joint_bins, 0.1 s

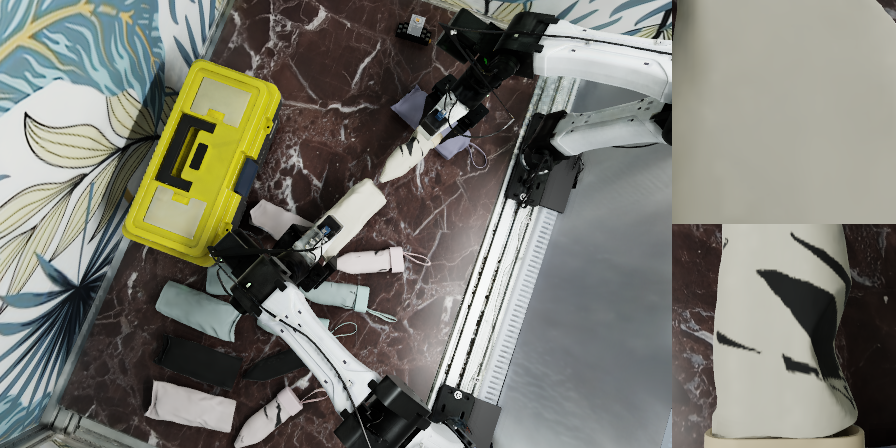R joints -11 70 43 -52 -32 -73, 231 -258 95, 25 49 -83, 90 -43 1, 51. L joints -24 131 112 -71 38 91, 361 32 83, -28 -55 -78, -90 43 2, 66. Camera 312 72 909, 4 -11 -99, -94 -35 0

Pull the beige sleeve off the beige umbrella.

128 128 128 128 128 127 28 128 128 128 128 128 128 69
